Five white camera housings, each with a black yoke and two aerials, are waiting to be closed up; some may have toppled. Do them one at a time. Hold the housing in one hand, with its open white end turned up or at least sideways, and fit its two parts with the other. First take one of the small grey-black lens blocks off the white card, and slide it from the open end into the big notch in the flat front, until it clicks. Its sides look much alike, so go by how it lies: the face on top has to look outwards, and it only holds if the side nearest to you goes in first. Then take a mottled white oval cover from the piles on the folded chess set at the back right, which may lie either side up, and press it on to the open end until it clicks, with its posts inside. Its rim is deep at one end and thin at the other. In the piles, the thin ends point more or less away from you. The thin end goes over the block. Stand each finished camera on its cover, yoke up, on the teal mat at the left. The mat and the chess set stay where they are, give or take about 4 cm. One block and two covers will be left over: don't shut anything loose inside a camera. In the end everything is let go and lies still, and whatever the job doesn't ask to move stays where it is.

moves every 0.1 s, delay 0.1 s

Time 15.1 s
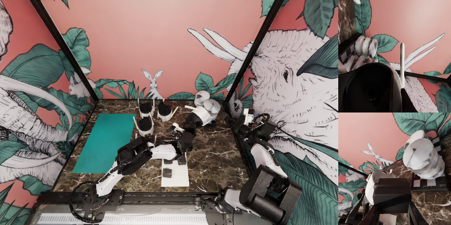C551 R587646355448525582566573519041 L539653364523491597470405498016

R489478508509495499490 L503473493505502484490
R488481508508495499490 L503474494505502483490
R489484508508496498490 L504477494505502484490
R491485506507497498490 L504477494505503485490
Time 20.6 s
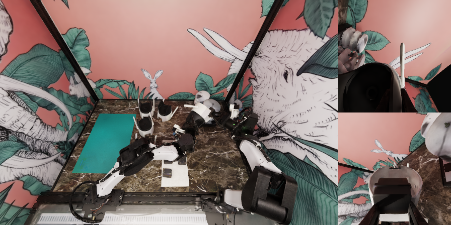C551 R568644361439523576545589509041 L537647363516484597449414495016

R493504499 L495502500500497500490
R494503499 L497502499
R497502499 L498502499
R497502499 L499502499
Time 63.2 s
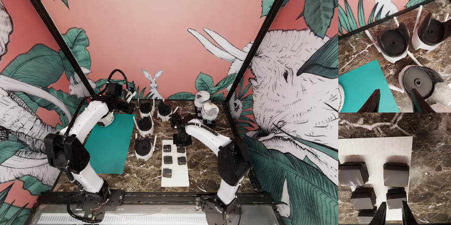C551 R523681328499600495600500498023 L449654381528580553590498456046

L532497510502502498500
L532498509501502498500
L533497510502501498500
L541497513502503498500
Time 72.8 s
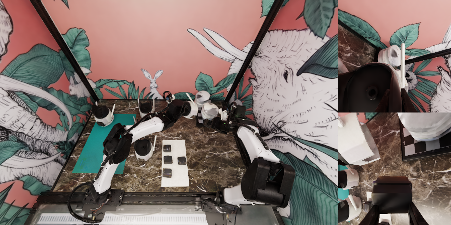C551 R568663356455573552581558490041 L533651391548528584549413500016

R511467532523493513490 L488447502511480463490
R511462534525493512490 L490458500510481463490
R511455536527493511490 L491471498508482464490
R511452537528493511490 L493482497506483465490
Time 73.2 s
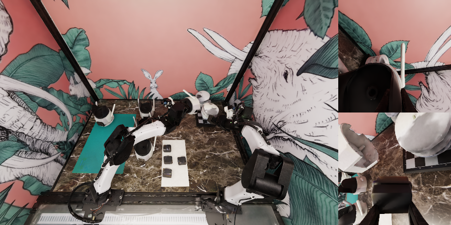C551 R575662363447560560573568496041 L531644391537512592524403502016

R509450536528493510490 L495492495505484465490
R508451535527492510490 L496494492505485465490
R502453533526491508490 L496494489505486464490
R497456531525491506490 L496491487506488465490
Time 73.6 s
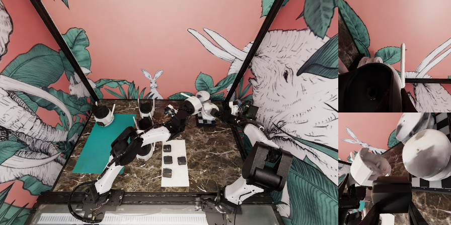C551 R580656372441544568565575508041 L532650388526503597499400504016

R494460522522492504490 L494485490506491470490
R489465518519493502490 L493482492506492473490
R485469515516493501490 L493482494505494476490
R484474513514494500490 L494483494505495478490
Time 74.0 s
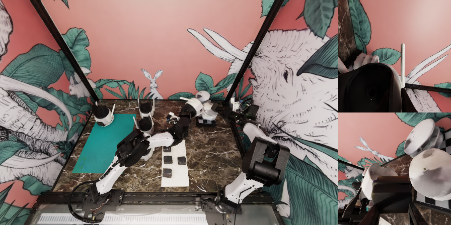C551 R581652379438532571561577518041 L532653385517498598478402501016

R482479511512494500490 L496486494504496481490
R486481508510494500490 L497487495504497485490
R487483506509495499490 L498487495504498487490
R487486505508496499490 L498487495504498487490
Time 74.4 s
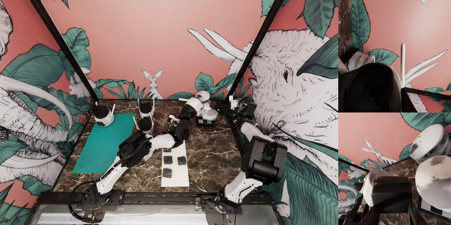C551 R578651381437529572560576523041 L531654383513495599467406499016

R485487506508496499490 L498488495504498487490
R485489506507496499490 L498489495503498487490
R489490504507497499490 L498488496503499489490
R492490503506497498490 L498486497503500491490
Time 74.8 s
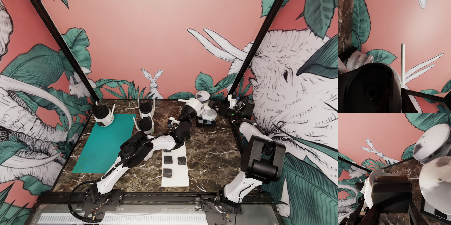C551 R575650382435527571560576525041 L531655382510493599462408498016

R494489503506497498490 L498484499503500492490
R494488503507497498490 L499484499503500493490
R494488503507497498490 L499484499503500493490
R494488503507497498490 L499483499503500494490
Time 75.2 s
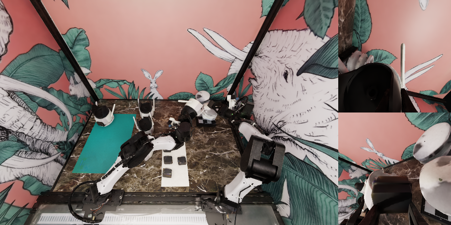C551 R575650382436527571560576525041 L531655382510493599460408498016

R494489502506497499490 L499484499503500494490
R496491501505498499490 L500486499503500496490
R497493501503498499490 L500488499502500497490
R498495500 L500490500
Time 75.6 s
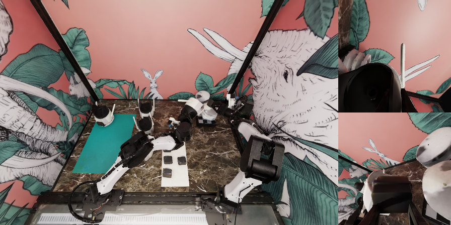C551 R574649383435525572560575528041 L530654382509491599457410496016

R499496499 L500491500
R499496500 L500492500
R500497500 L500492500
R500497500 L500492500
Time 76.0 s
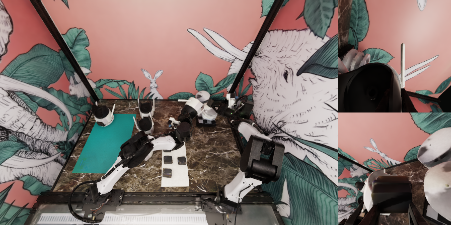C551 R574648383434525571560574530041 L530654382509491599456410496016

L500492500
L500493500
L500494500
L500495500
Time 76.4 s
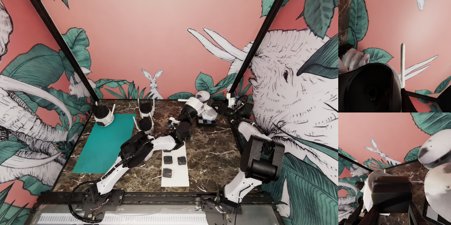C551 R574648383434524571560574530041 L531653382509491599456410496016

L500496500
L500496500
L500497500
L500497500
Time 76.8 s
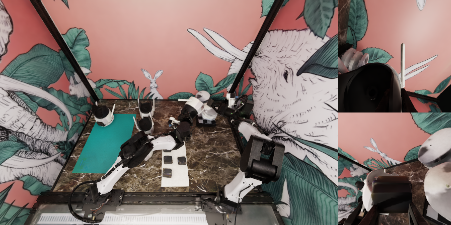C551 R574648383434525571560574530041 L531653382509490599455411495016

L500498500
hold
hold
hold
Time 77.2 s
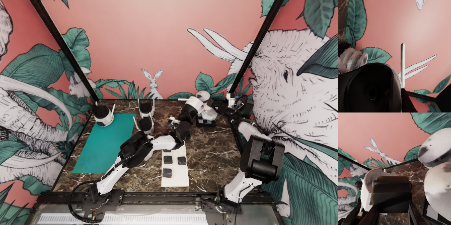C551 R574648383434525571560574530041 L531652382509490599455411495016

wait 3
R498498501
R495497502502500500490 L500500500500500499490
R494497503
R493496504503500499490
R493496504 L500499499500501498490
R494496505
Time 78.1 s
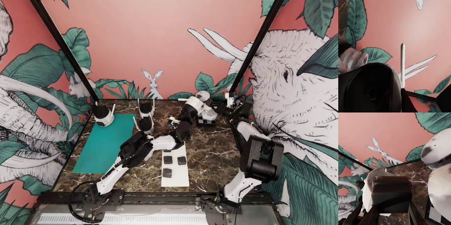C551 R571647383433524570560573532041 L531652382509490599455411495016

R495496505502501499490
R495495505503501499490 L500499499501500498490
R496495505503502499490
R495496505502501500490 L499500499
